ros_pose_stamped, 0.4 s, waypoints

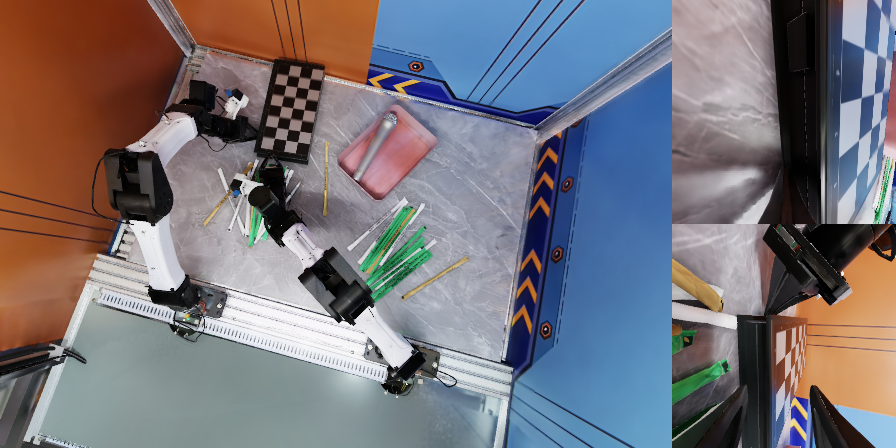R 430 186 58, 88 38 -27, 28 3 96, 53. L 517 269 16, 31 -62 -72, 1 -76 65, 0. Camera 164 -76 900, 16 4 -99, 25 -97 0
right_pose: {position: {x: 0.4299, y: 0.1856, z: 0.0581}, orientation: {x: 0.467, y: 0.646, z: 0.519, w: 0.309}}
right_gripper: {position: 0.0531}
left_pose: {position: {x: 0.5166, y: 0.2690, z: 0.0159}, orientation: {x: 0.926, y: 0.058, z: 0.146, w: 0.343}}
left_gripper: {position: 0.0000}

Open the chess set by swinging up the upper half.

right_pose: {position: {x: 0.4303, y: 0.1844, z: 0.0595}, orientation: {x: 0.465, y: 0.646, z: 0.520, w: 0.310}}
right_gripper: {position: 0.0542}
left_pose: {position: {x: 0.5215, y: 0.2673, z: 0.0261}, orientation: {x: 0.927, y: 0.051, z: 0.161, w: 0.335}}
